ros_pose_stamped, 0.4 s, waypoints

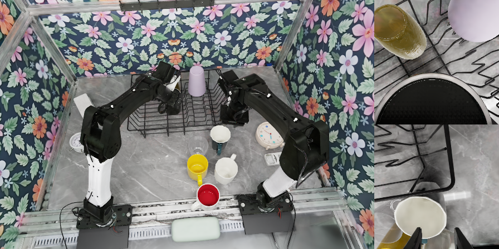R 278 -199 163, 9 3 -100, -18 -98 -4, 37. L 455 26 130, 43 -25 -87, -52 -86 -1, 82. Camera -162 -8 885, 53 -3 -85, -8 -100 -2
right_pose: {position: {x: 0.2784, y: -0.1987, z: 0.1632}, orientation: {x: -0.995, y: 0.091, z: -0.045, w: 0.017}}
right_gripper: {position: 0.0365}
left_pose: {position: {x: 0.4552, y: 0.0263, z: 0.1297}, orientation: {x: 0.930, y: -0.261, z: 0.251, w: 0.066}}
left_gripper: {position: 0.0824}

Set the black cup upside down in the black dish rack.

right_pose: {position: {x: 0.2615, y: -0.2028, z: 0.1537}, orientation: {x: -0.996, y: 0.090, z: -0.004, w: 0.004}}
right_gripper: {position: 0.0364}
left_pose: {position: {x: 0.4618, y: 0.0223, z: 0.1350}, orientation: {x: 0.926, y: -0.259, z: 0.264, w: 0.074}}
left_gripper: {position: 0.0412}
